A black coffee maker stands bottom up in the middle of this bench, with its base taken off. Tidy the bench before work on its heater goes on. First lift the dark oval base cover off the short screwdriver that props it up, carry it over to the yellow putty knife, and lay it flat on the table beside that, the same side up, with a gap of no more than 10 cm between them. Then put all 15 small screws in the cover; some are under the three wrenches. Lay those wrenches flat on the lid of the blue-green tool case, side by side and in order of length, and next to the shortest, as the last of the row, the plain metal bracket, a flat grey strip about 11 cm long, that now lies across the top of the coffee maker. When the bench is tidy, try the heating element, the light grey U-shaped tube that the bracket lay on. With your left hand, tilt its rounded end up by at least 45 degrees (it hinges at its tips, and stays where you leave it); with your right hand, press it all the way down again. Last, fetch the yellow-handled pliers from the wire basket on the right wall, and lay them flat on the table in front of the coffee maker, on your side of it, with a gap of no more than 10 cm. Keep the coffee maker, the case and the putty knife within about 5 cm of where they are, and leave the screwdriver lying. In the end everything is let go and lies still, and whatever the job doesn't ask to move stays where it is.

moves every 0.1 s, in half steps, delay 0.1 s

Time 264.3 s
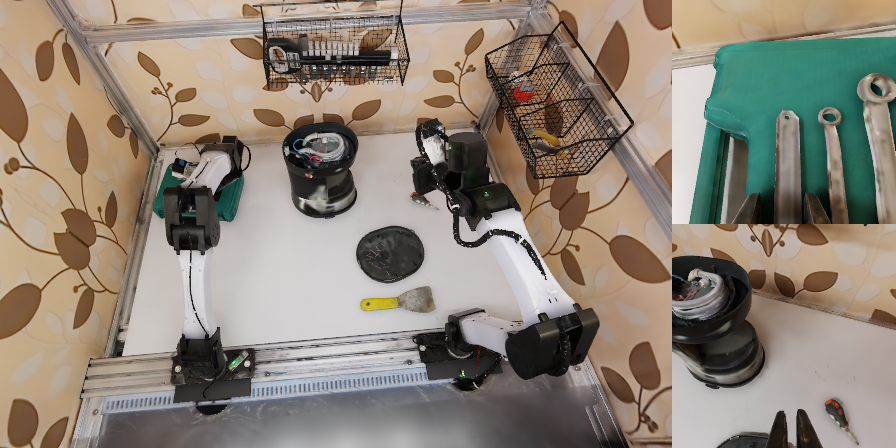C560 R542665393463550579591500542006 L390724415426567506510502599024

L504496504
L504496504
L502468504
L502440504
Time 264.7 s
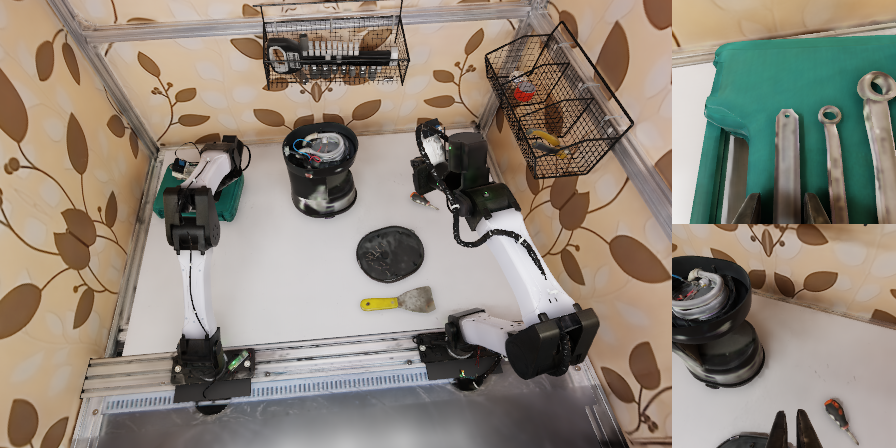C560 R542665393463550579591500542006 L390724415426567506510502599024

L504418502502508496500
L508410497501516492500
L521412492497528488500
L533412495497538484500
